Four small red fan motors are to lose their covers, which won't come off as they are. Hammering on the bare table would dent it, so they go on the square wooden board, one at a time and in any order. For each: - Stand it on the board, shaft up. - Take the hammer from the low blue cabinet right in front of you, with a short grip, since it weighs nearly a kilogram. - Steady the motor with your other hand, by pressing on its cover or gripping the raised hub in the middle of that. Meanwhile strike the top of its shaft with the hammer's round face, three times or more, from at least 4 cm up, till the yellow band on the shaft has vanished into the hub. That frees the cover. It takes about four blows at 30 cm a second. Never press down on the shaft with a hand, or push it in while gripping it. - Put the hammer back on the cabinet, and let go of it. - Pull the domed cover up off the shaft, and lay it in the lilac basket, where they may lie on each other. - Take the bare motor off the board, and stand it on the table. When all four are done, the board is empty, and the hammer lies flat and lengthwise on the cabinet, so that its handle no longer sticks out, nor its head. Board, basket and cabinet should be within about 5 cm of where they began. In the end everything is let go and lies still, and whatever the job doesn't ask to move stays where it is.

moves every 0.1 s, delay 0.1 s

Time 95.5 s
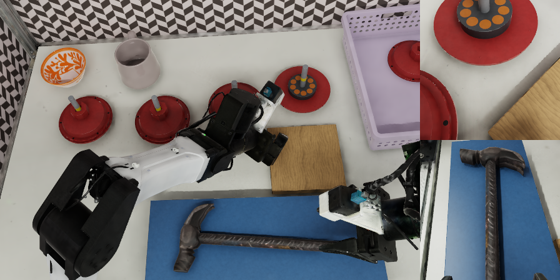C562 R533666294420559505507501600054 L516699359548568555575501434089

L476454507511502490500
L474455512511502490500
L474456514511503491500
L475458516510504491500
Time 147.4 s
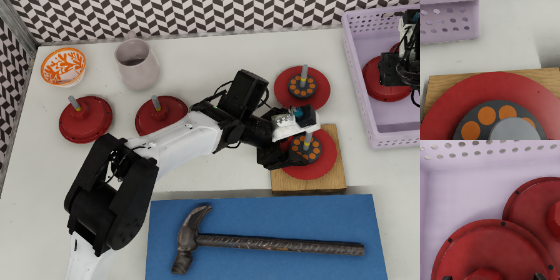C562 R587697395499572569600501500054 L535699346581559497497498400064

R498458494 L511459507508503489490
R495443488502496499500 L512448507509503488490
R492426487506492499500 L514436507510503486490
R488428484508489500500 L509429514510501487490
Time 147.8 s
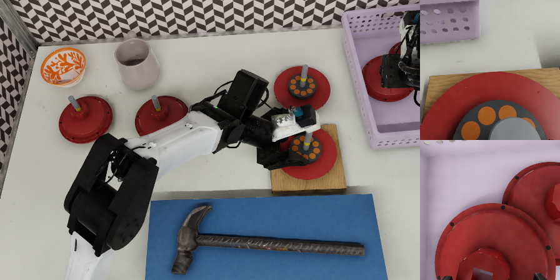C562 R587693391499576564600501501054 L535699346581559497497499400064

R485442481508487500500 L503423519510498487490
R486466486505489501500 L502428516509498487490
R483482481502488501500 L496429521509495488490
R480487478502486501500 L490428528510493488490
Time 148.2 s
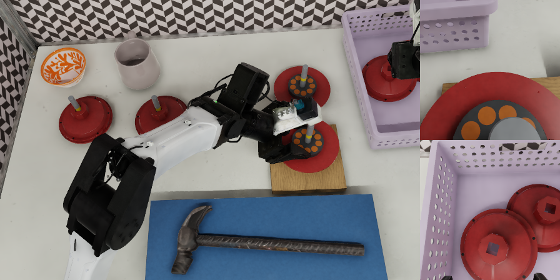C562 R585678386494573568600501508054 L535695349581558499499500400064

R483486482503488501500 L493428525510494488490
R487479492506491501500 L498428519511497487490
R491476502507494500500 L504429512512500487490
R487480493507491501500 L500427517512497487490
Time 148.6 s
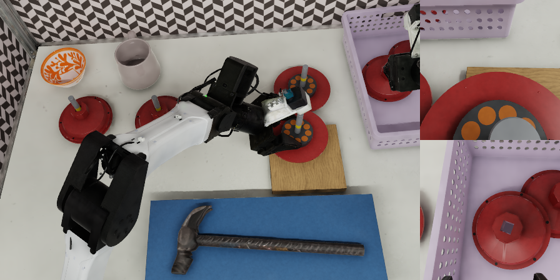C562 R582679380488575565599502515054 L531695354580559505507499400064

R488482493506491501500 L502427515512498487490
R489481496507492501500 L503427513512499487490
R492478503508494500500 L505428511512500486490
R493480504507496500500 L505429510512501486490
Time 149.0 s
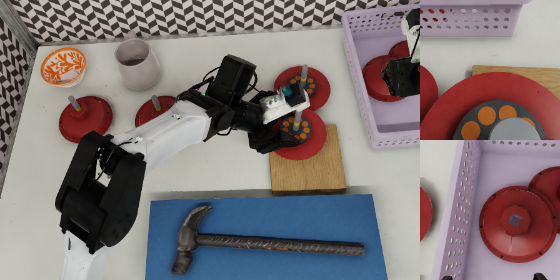C562 R581679377485575565598503519054 L530694355580560506509498400064

R488479494507492501500 L499427519513497486490
R488479494507492501500 L499427519513497487490
R490481496507493501500 L501430517513498487490
R487483493507491501500 L497436523513495488490
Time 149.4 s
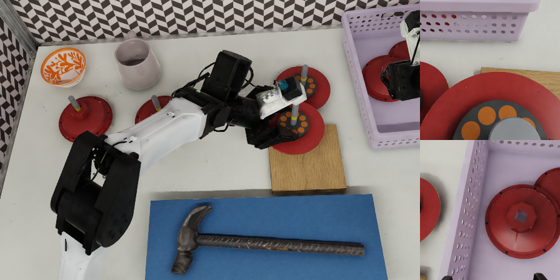C562 R579677375482574565597503522054 L528691358581558509512499401064

R482488483506488501500 L493441528512492489490
R478489475505484501500 L487442535512488490490
R476484474507482501500 L483441540512485490490
R475482475507481502500 L482440542513484490490
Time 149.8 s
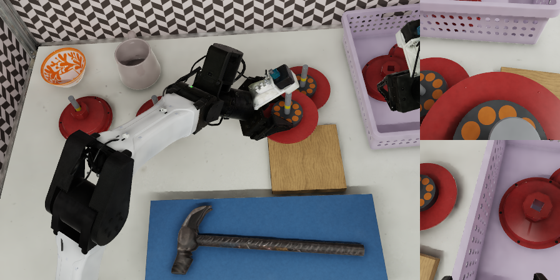C562 R576676368476573564595504531054 L525689363580557517521499402064

R474485474507481502500 L483439542514484489490
R474487473506480502500 L485439541514484489490
R474489471505480502500 L485439541514484490490
R473489470505479502500 L484442541514483490490
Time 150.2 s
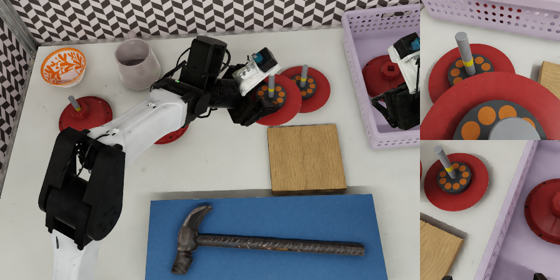C562 R570674359465570562589504546054 L517688373576558530537500407064

R473491468504479503500 L483443543515483490490
R472492467504478503500 L483444545515483490490
R472493466503478503500 L482447546516483490490
R472493465503478503500 L483452546515484491490
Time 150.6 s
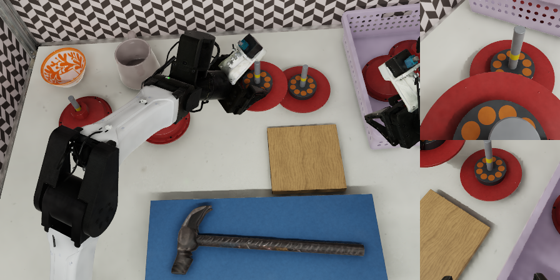C562 R565672350454568557580504561054 L511687382570557543552500415064

R472493464503478503500 L484458547515485491490
R472494463503478503500 L486469545514486492490
R472494463502478504500 L486480543513486492490
R471494463502478504500 L490489535512488493490
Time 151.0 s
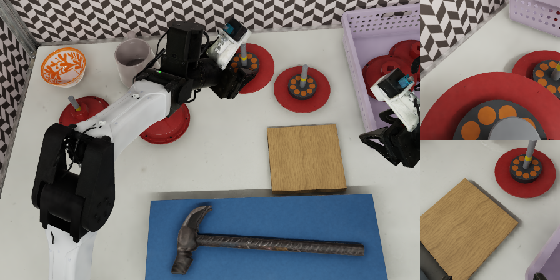C562 R560670340444566549568503573054 L504685391564554554564502423064

R470495462502478504500 L494491529512489494490
R470495460501479504500 L499486523513492494490
R471495460501479504500 L502481519513495494490
R472494460501479504500 L503479516513497494490
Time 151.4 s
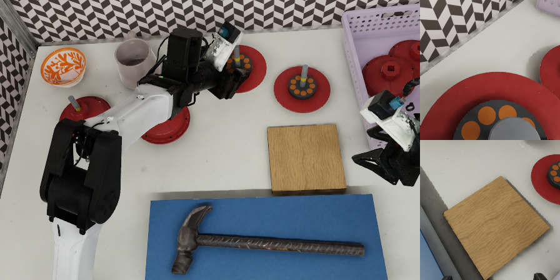C562 R554669331435565540554503584054 L501692396559555560571502429064

R472495460501480504500 L503480514512498494490
R473495459501480504500 L501490509509498496490
R473495459500481504500 L499500505505498498490
R474495459500482505500 L498509502502498500490
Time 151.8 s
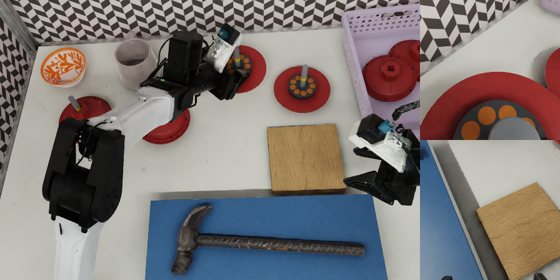C562 R548668320429564529539501592054 L501694396558554561571502430064

R474496459500482505500 L497514500500498501490
R474496459499483505500 L496517498498498501490
R474494460499484504500 L495518497496498502490
R481495470499488504500 L497508500
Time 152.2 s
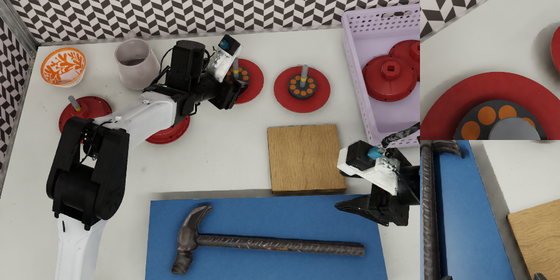C562 R542668310424563519525500597054 L500703394556559558572500431064

R483496472499490504500 L498502502
R485497474498491504500 L498502502
R483497473498490504500 L498502502
R487496479498492504500 L498502502
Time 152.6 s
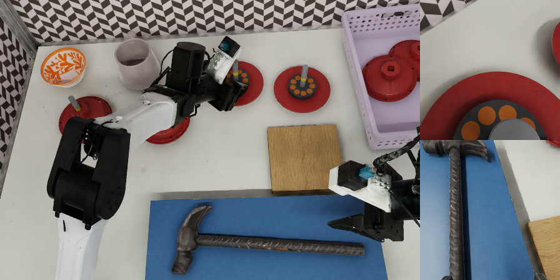C562 R538667303423562513516499599054 L500703394556560557572499431064

R488497481498494504500 L498502502
R489497482498495503500 L498502502
R489497482498495503500 L498502501
R490496485498495503500 L498502501
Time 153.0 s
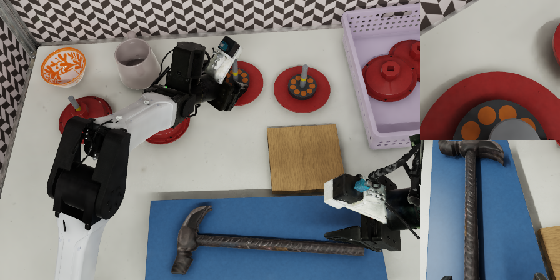C562 R535667299422561510512498599054 L500703394556560558572499431064

R491498486497496503500 L499502501
R491499485496496503500
R491498484496497503500
R492498487496497503500
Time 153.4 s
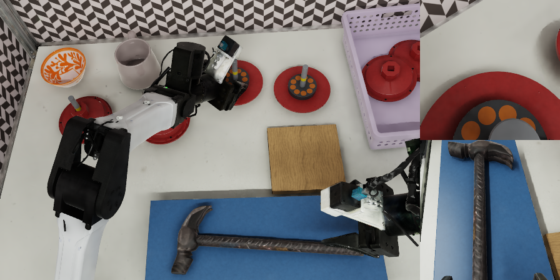C562 R534666296421561508509498600054 L499703395555560558573499432064

R493498490496498503500 L499502499
R495499493496498502500
R495499493496499502500
R495499494497498502500 L499501499
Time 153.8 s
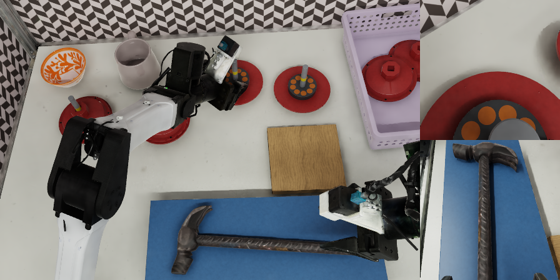C562 R533666295421561508508498600054 L499703395555559559573499432064

R495499494497498502500 L499502499
R496499495497499502500 L499502499
R497499496497499502500 L499502499
R498499497 L499501499
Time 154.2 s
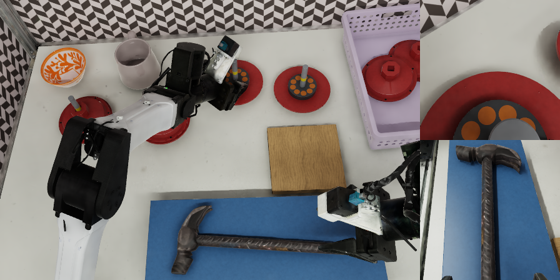C562 R532666294421560506507499600054 L499703395555559559573499432064

R499500498 L499501499
hold
hold
hold
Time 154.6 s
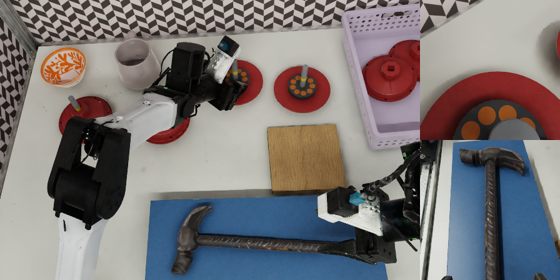C562 R532665293420559505507501600054 L499703395555559559573499432064

hold
L499501499500500500527
L499501499500500500527
L500501499500500500524
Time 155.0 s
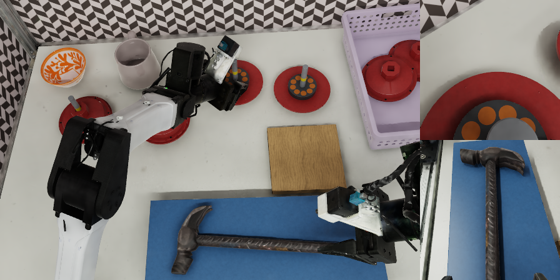C562 R532666293420559505507501600054 L499703395555559559573500432078

L500501498
L501501498
L501501498
L496492493
L491484487
L486473484
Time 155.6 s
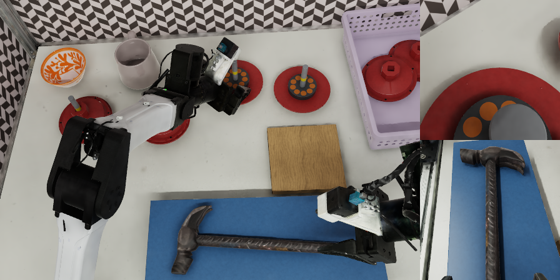C562 R532666293420559504507502600054 L498704394555559559573500432090

L483465483
L482459486
L482458485501500499500
L482462483501500499500
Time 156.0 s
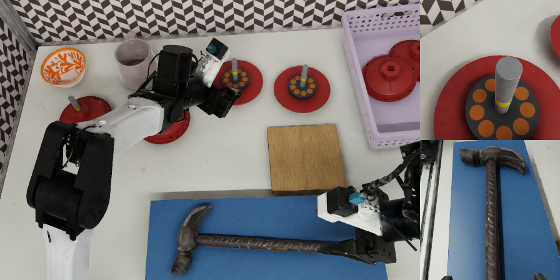C562 R532666293420559504507502600054 L493698389553560560574500433090

L482466481
L481468481500500499500
L481468481
L480468481500500498500
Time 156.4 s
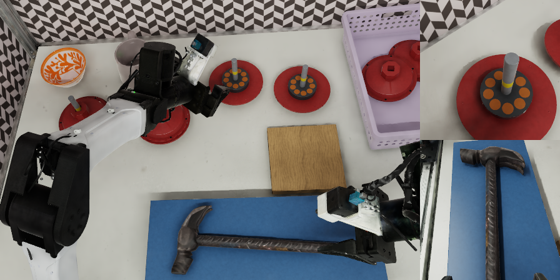C562 R532666293420559504507502600054 L486689385552559561576501435090

L480468481500500498500
L480470481500500498500
L480472480499500499500
L478476479499500499500
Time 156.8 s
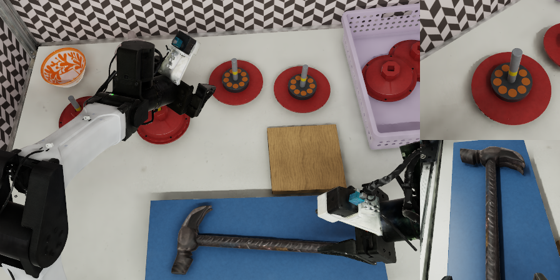C562 R532666293420559504507502600054 L479681380551558563577501437090

L477478477499500499500
L475483476499500499500
L475486476499500499500
L475492476500500499500
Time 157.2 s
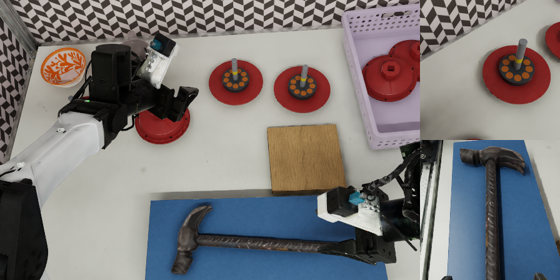C562 R532666293420559504507502600054 L470675375549558565579501439090

L476496476
L477500477500501498500
L478500480502501498500
L479501481503501498500
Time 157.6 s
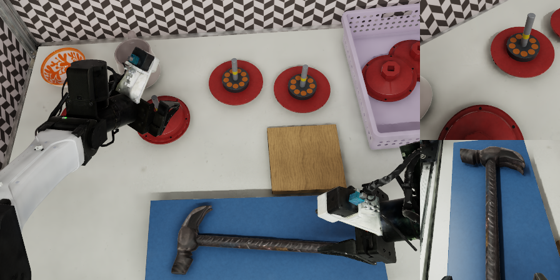C562 R532666293420559504507502600054 L461678367547560565581499441090

L480501482504501498500
L483500485504502498500
L486499488505502498500
L490497491505502498500
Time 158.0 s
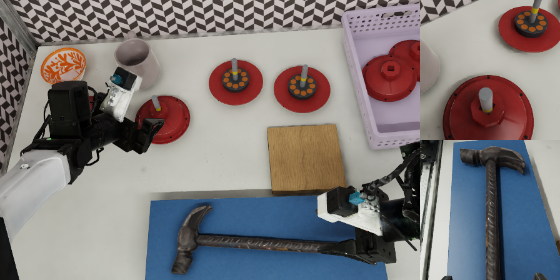C562 R532666293420559504507502600054 L453682361546560566583499444090

L496494494504503498500
L497492496504503498500
L498491496504503498500
L497494494504502498500
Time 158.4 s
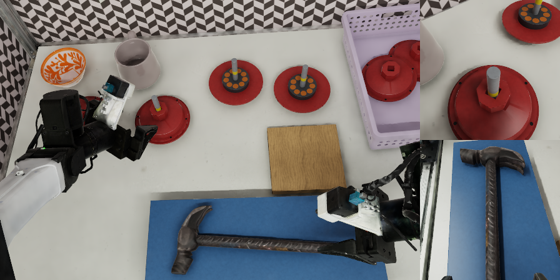C562 R532666293420559504507502600054 L449684359546559566583499444090

L497494494503502498500
L497494495503503498500
L497493496503503498500
L497494495503503499500
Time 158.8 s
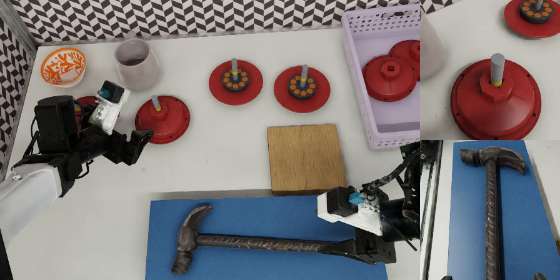C562 R532666293420559504507502600054 L447686358546559567583499444090

L500493495503502499500
L502491497503502499500
L503490499503502498500
L503490499503502498500
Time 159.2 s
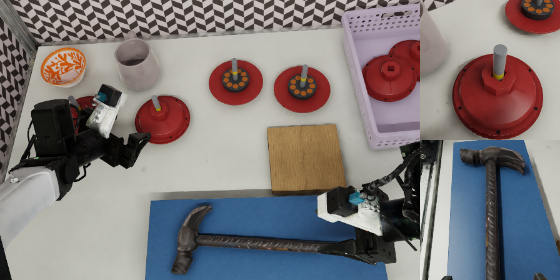C562 R532666293420559504507502600054 L446686357546559567583499444090

L503491499503502498500
L503491499502502498500
L503492499502502499500
L502495500
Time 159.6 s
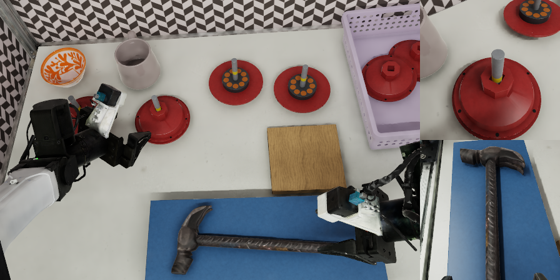C562 R532666293420559504507502600054 L447685357547557567582499443090

L501497500
hold
hold
hold
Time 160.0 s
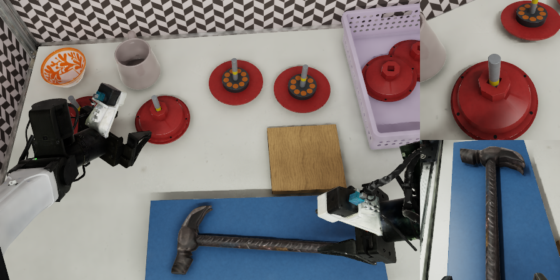C562 R532666293420559504507502600054 L447684356548556567582499442090

L505506508
L510513516
L515519524
L518524528
L512517522
L509513522501497500500
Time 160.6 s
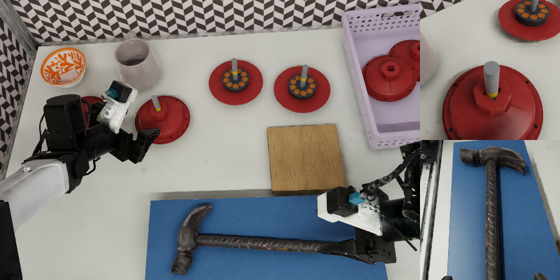C562 R532666293420559504507502600054 L451690361550557566580499440090

L508511522501497500500
L509514523500497500500
L508513516499497500500
L507512513499497500500
